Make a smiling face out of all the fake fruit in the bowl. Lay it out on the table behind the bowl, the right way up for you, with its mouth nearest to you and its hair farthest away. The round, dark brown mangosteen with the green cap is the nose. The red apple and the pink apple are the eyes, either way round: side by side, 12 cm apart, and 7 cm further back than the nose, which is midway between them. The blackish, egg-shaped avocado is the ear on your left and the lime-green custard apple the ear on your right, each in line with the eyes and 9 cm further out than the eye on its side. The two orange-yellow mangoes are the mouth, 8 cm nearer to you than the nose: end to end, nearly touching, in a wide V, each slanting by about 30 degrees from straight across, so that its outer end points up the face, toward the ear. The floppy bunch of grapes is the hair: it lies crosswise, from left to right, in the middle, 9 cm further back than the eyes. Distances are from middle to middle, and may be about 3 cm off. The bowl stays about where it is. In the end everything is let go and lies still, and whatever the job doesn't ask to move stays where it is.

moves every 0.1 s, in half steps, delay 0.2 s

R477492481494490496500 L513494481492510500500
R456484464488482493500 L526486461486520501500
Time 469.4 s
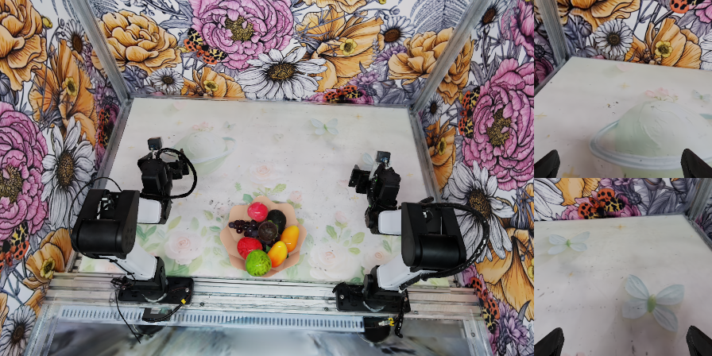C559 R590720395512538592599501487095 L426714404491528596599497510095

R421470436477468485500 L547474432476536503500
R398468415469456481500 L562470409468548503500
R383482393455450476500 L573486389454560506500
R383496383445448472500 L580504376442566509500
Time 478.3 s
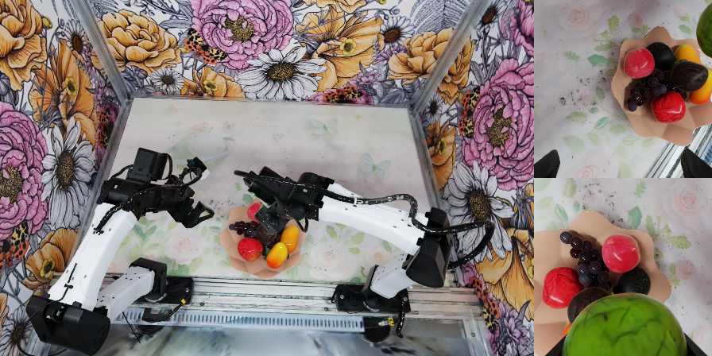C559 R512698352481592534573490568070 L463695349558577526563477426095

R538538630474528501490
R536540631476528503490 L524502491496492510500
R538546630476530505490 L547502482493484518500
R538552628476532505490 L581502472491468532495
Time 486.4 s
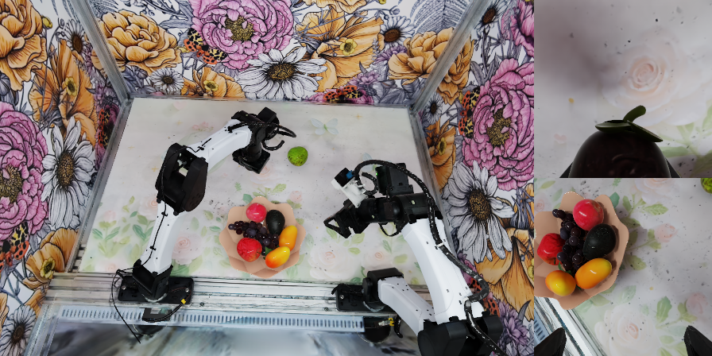C559 R551697343444578528569525568091 L493734402501599511585505448050

L527540517503510484490
L521536511503506486490
L512528507502504490490
L510522506500502492490
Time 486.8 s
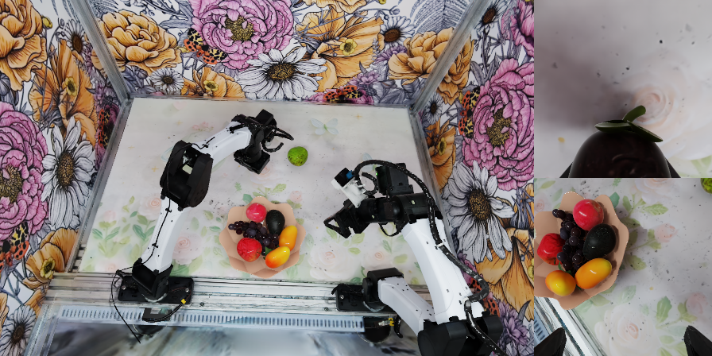C559 R551697343444578528569525568091 L496739404505599512583503444050

L510516504500502492490
L508512504500502492490
L508510504500500492529
L508510502498500492529
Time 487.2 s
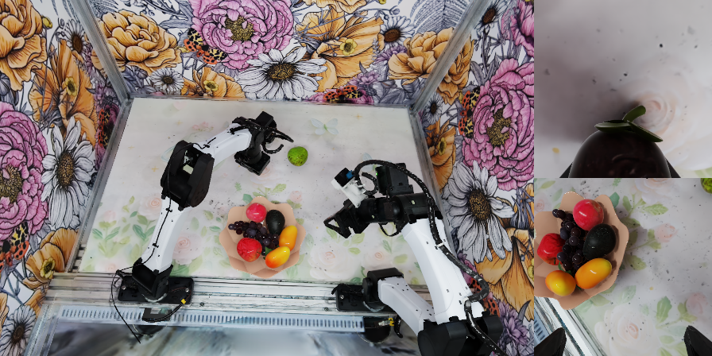C559 R551697343444578528569525568091 L496740405505599512583503444053

L506510500498500494522
L502510498
L500508498
L500504498
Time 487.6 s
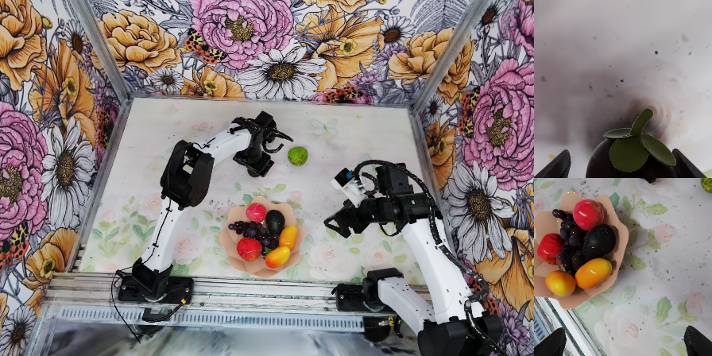C559 R551697343444578528569525568091 L497741405508599512583500444078

hold
hold
L498470498
L498440498
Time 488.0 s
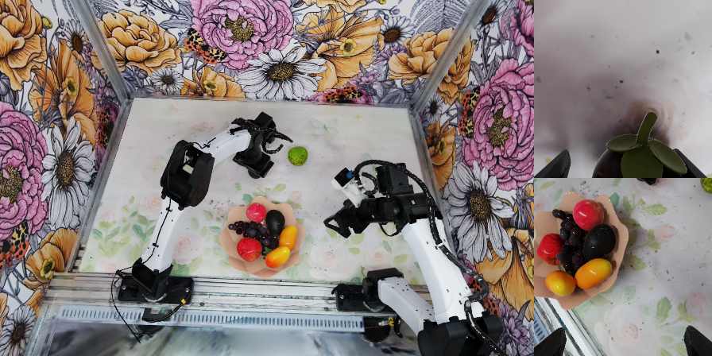C559 R551697344444578528569525568091 L497741404508599511583500444078

L495394484502500500500
L497352474506500500500
L492354420510500500500
L492358376514498497500
L489384338516498499505
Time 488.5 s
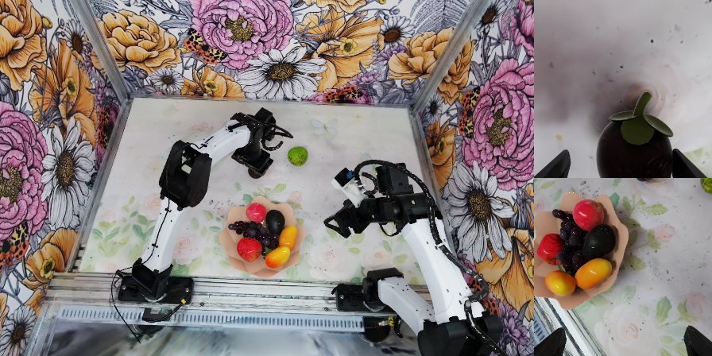C559 R551697344444578528569525568091 L495729399507599511583500444078

L494412332518496499505
L495436344520494499500
L491448352520490497500
L489454354522488497500
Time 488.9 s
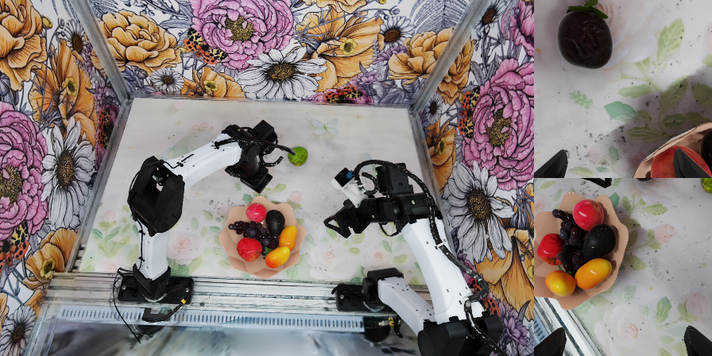C559 R551697344444578528569525568091 L494719372506599513580503441083

L489456354522486495500
L487460356522484495506
L484466359522482497506
L477474381518480499500
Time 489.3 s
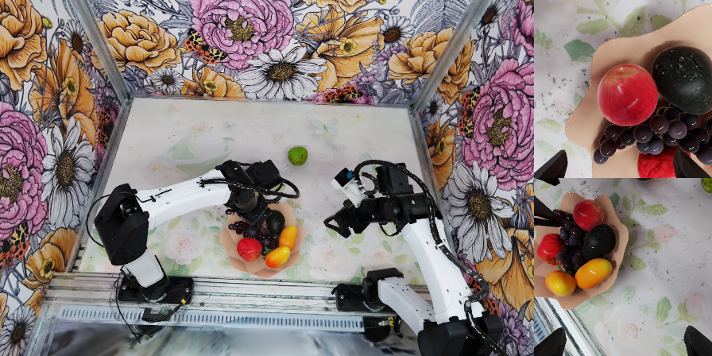C559 R551697344444578528569525568091 L494714342508598521579507439087

L472478403516480501500
L471482441514478501500
L472482467512480501500
L473484489510484502500
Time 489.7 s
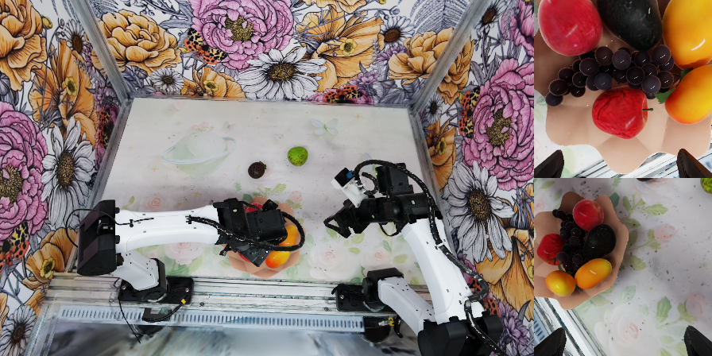C559 R551697344444578528569525568091 L493713326507597524580509441088

L476484499510488500500
L478484505510492500500
L482482505510494500500
L484482505508496500500
